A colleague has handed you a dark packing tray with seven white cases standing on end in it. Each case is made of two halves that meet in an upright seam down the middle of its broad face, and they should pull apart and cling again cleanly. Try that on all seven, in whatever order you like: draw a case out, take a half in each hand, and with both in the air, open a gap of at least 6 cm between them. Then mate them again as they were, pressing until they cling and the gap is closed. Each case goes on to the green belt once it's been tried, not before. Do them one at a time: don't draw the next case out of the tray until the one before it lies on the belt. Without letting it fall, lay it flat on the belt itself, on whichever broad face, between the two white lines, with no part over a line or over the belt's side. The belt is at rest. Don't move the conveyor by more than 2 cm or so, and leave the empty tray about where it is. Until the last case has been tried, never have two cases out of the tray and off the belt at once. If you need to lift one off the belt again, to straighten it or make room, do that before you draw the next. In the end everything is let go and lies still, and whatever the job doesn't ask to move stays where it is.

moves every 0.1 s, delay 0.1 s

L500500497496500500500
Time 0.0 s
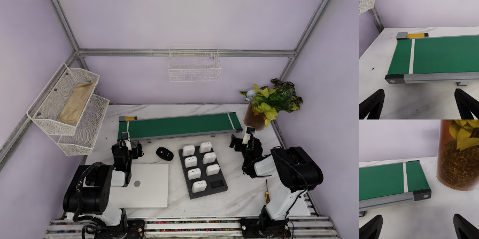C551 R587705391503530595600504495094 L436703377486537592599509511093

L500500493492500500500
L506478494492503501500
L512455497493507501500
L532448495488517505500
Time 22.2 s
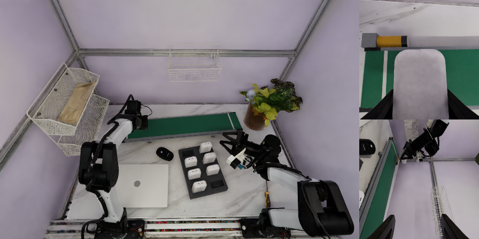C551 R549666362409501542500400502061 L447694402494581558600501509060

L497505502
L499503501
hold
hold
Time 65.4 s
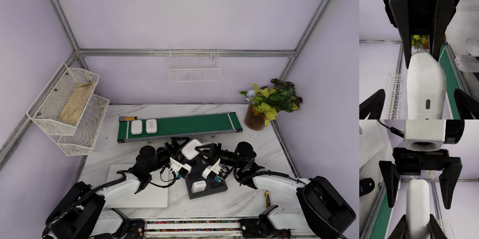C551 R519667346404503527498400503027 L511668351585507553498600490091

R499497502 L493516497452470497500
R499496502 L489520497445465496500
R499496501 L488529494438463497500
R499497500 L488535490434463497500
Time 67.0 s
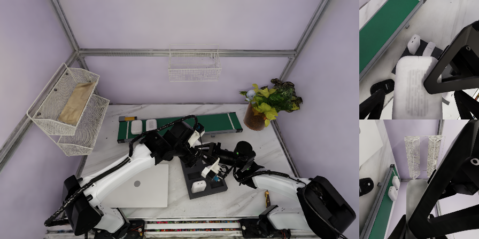C551 R518667347404502527498400503027 L515666346545579542566503425092

L496509495495500503500
L496510495495500503500
L496508495496500502500
L497505497497500502500
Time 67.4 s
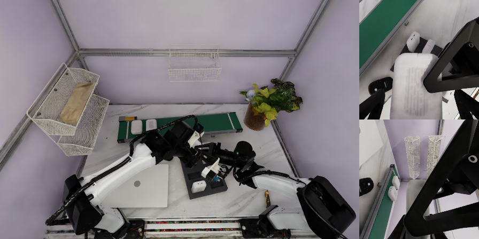C551 R518667347404502527498400502027 L514667345544580540566502425092

L498503498
L499502499
hold
hold
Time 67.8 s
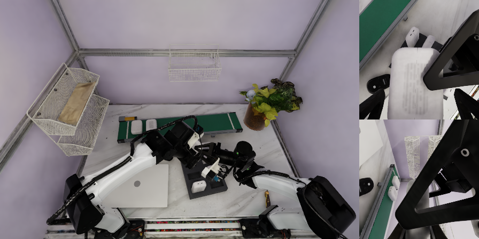C551 R518667347404502527498400502027 L514669344543582538566501425092

hold
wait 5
L500500501501500499460
L500499500501500499460
L501500500501500499471
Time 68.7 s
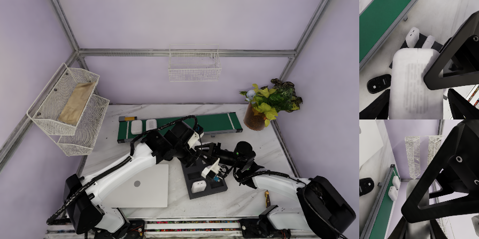C551 R518667346404503527498400503027 L513669345542582539567502425060

L503499498500501499485
L503499499500501499485
L503499499500500499485
R501499501501500500539 L503499499
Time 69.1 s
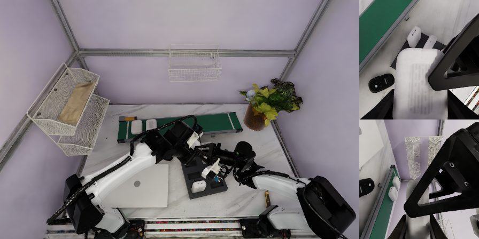C551 R518667346404503527498400503027 L513669345542582539567502425060

R501499501501500500539 L502499500
R506500504500501500526 L500500506501498499490
R511502507 L497501511502496499490
R527502517499506500500 L490505524502490500490
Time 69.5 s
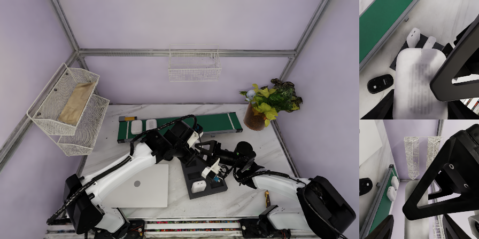C551 R519666347404501528499400501065 L514668345543581539567500426060

R542502525498509500500 L484509535502485501490
R558503532498513500500 L474516552501477502490
R566503535498515500500 L468519562501472503490
R567504532497515500500 L463520570502467503490
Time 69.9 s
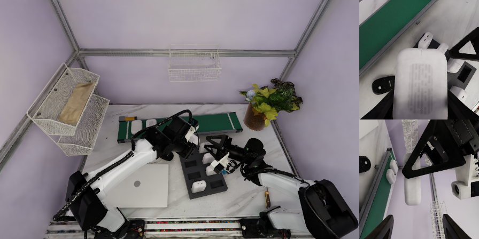C551 R537665359410500544499400499065 L508673357536582545579500439060

R563505528497514500500 L462516573503465502490
R552504520497510500495 L462511575504465501490
R543504516496508500495 L461510575504464501490
R529505511496505501500 L460512574504464502490
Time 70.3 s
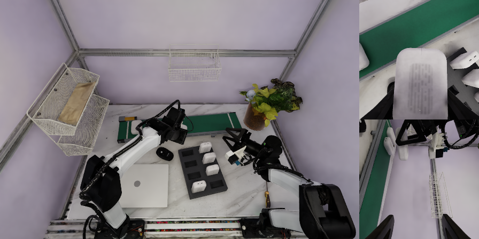C551 R557665368419500559499400499061 L498680380517583554595500469060

R520505508496503501500 L460516572503464502490
R511504506496501501500 L464521565503468501490
R506503504496500501500 L468525558503471500490
R503503503496500501500 L476530538503479501490
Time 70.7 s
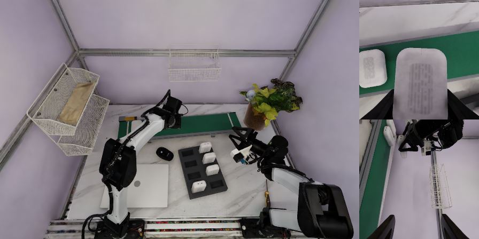C551 R561666369421501562499400499061 L489688402500582557600499500060

R502503503496500501500 L484531524503486501490
R502503503496500501500 L489526510501492502490
R502503503496500501500 L489523503500494503490
R502503503496500501500 L489517501499495504490
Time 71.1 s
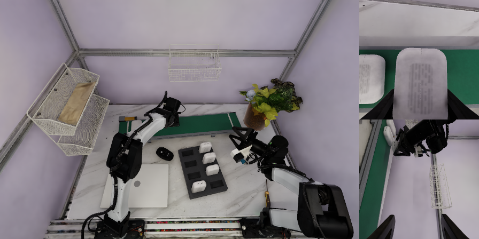C551 R562665369421501562499400499061 L488695407497581558599497510060

R502503503497500501500 L488514500499496505490
R501504502 L488510501499497505490
R501503500 L489509500499497505490
R500500500 L488509499499497505490
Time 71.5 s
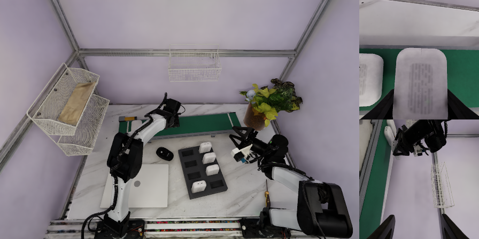C551 R562666370421502562500400502061 L488696407497581558599497510060

L488510499498497505490
L490509499498498505490
L492506500499498504490
L495503499
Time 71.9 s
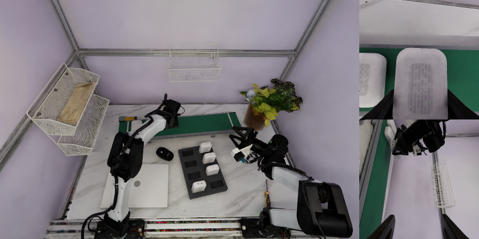C551 R562667370421502562500400503061 L485699407492581558599500513060

L497500498
L499500498
L500501498
L500500498
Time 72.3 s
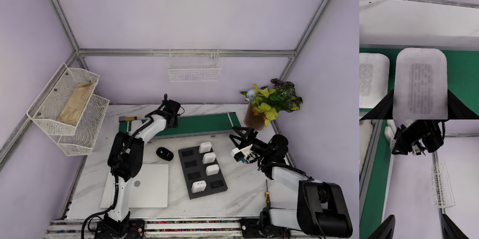C551 R562667370421502562500400503061 L485699407491581558599502513060

hold
hold
hold
hold
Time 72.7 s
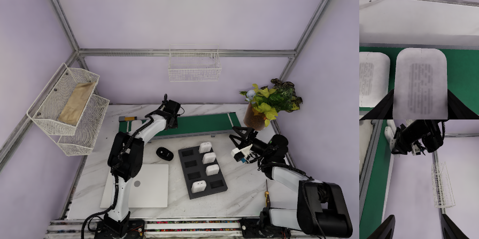C551 R562667370421502562500400503061 L484699407491582557599502513060

hold
L500503501500500499490
L499508503500500498490
L498516504
L499521505
L502522505
L504522504
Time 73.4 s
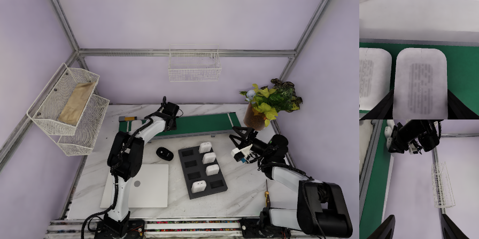C551 R562667370421502562500400503061 L482705406489582556599503515060

L505515505501501498490
L505510505
L505505506
L505504504
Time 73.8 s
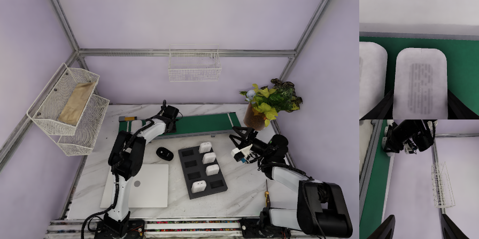C551 R562666370421502562500400503061 L482708406489582556599503515060

L504504503500501498514
L504504503500501498512
L502498499498501499510
L501493495496501500500
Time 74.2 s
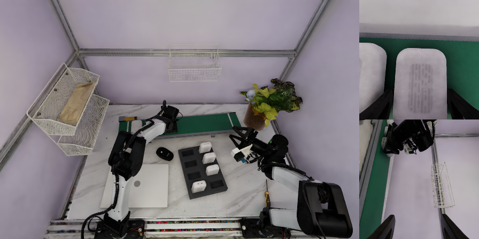C551 R562666370421502562500400502061 L482708406490582556599503515071

L502472491494503500500
L504451488494504500500
L514437474495513499500
L521432457495522499500
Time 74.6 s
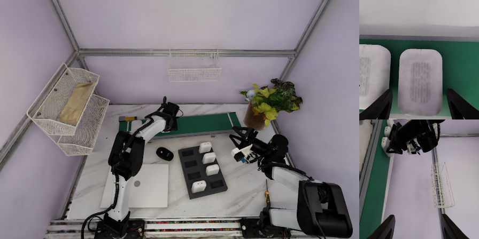C551 R562666370421502562500400502061 L483702405490584553599504513071

L528445437493532501475
L536460425492539502475
L536484415488542505487
L533499413486543507500
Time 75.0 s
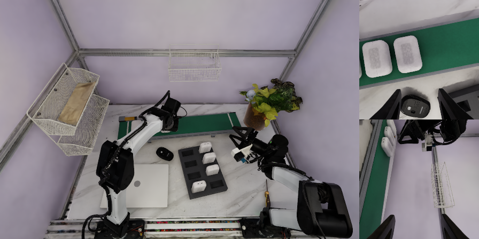C551 R562666370421502562500400502061 L490685389504586551599504485047

L531502413486543507500
L529500413487544507500
L529496413488544506500
L528494414488543506500
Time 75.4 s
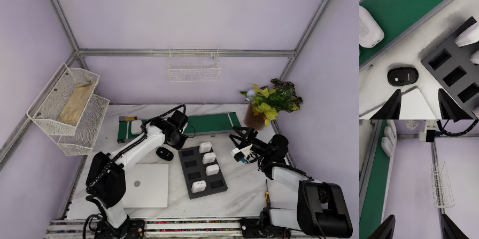C551 R562666370421502562500400502061 L500686363515592535583507445047

L527496414488543506500
L526498414487542506500
L525501419488540505500
L524502426490537504500
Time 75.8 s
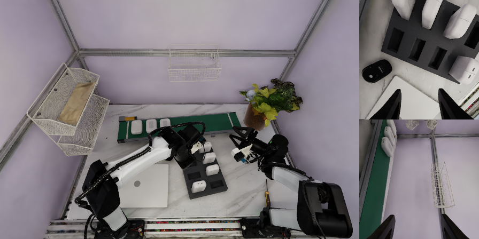C551 R562666370421502562500400502061 L510685339520596519552505415047

L520508443493529502500
L517515458494522501500
L508519474495513501500
L505518485496508501500
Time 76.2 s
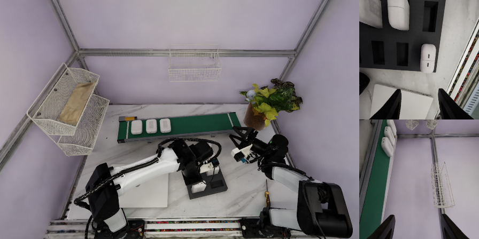C551 R562666370421502562500400502061 L517689321520598507524501403047

L503513491497504501500
L503507493497503500500
L503503493497503500500
L502502493497503500500
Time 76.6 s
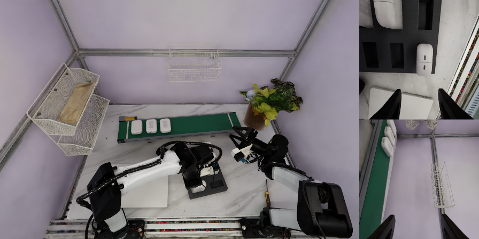C551 R562666370421502562500400502061 L517692321519598506523501403047

L502502493497502500500
L502502493497502500500
L502502493497502500500
L501501494
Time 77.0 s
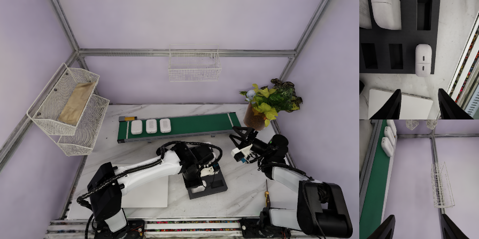C551 R562666370421502562500400502061 L518692321520598505522500402047

L500501496
L499500498
hold
hold
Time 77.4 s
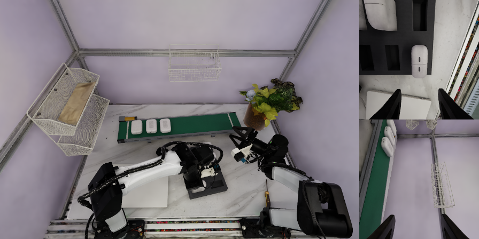C551 R562666370421502562500400502061 L518692320520598503521499402047

hold
hold
hold
L506507503502500497500
